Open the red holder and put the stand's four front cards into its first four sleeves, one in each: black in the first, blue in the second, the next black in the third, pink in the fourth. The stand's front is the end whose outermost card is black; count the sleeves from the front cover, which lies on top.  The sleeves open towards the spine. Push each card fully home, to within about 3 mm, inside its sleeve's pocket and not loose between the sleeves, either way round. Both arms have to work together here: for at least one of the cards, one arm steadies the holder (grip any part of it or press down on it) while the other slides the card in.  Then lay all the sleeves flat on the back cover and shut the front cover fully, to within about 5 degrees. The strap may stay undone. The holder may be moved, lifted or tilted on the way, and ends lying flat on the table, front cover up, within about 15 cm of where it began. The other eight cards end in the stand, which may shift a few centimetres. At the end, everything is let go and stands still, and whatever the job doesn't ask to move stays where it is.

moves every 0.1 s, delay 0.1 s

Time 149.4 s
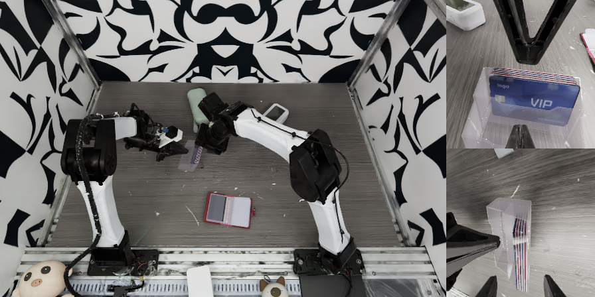C559 R484688362455589509587546482041 L469697365590543499498502400000

R492532499497501497500 L492527497498500509500
R493531497497501497500 L492527497498500509500
R495532496496501497500 L492527497498500509500
R496531495496501496500 L492527497498500509500
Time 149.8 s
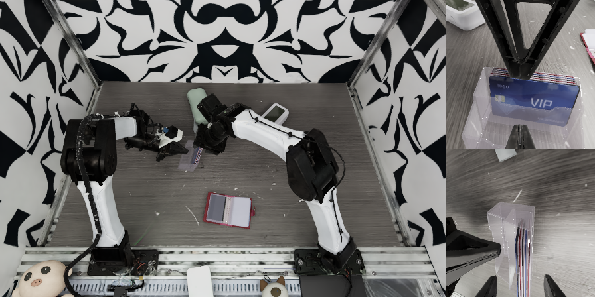C559 R482690363454588510587547482041 L469697365590543499498502400000

R499532493496501496500 L492527497498500509500
R501532492495501495500 L492527497498500509500
R502530492495501495500 L492527497498500509500
R502526493496501496500 L492527497498500509500
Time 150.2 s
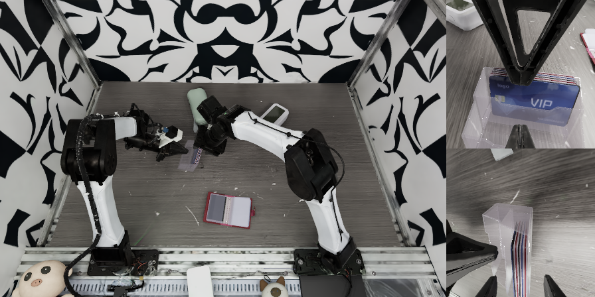C559 R482692363455589510587546482041 L469697365590543499498502400000

R502525493496501496500 L492527497498500509500
R502524493496501496500 L492527497498500509500
R501520495496501496500 L492527497498500509500
R500519495497501497500 L492527497498500509500
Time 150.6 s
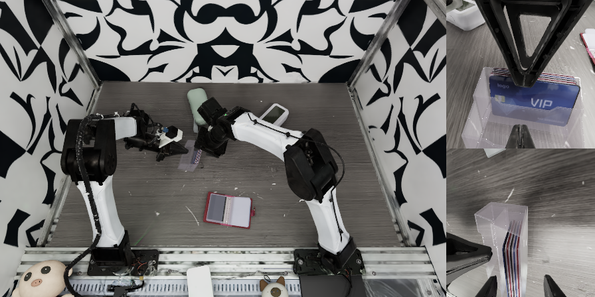C559 R483693362455589509587546481041 L469697365590543499498502400000

R500519495497501497500 L492527497498500509500
R500518495497501497500 L492527497498500509500
R500516496497500497500 L492527497498500509500
R500512497498500498500 L492527497498500509500
R501506499 L492527497498500509500
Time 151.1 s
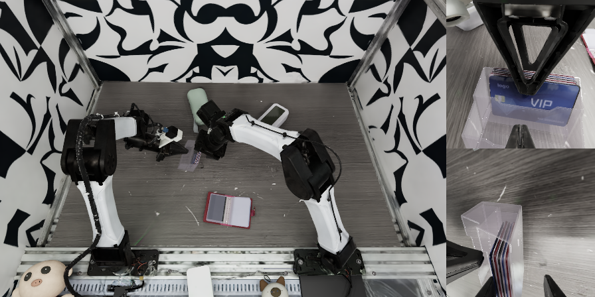C559 R483697361457590507588544480041 L469697365590543499498502400000

L492527497498500509500
L492527497498500509500
L492527497498500509500
L492527497498500509500
R502500499 L492527497498500509500
R502500499 L492527497498500509500
R502500499 L492527497498500509500
